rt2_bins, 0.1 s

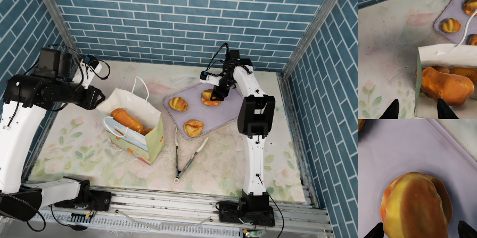R 531 -183 62, 18 34 -92, 96 -24 10, 79. L 269 243 315, 57 -23 -79, -37 -93 0, 44. Camera -154 -47 884, 53 2 -85, 8 -100 2

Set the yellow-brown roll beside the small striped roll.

0 128 128 128 128 128 129 39 128 128 128 128 128 128 133
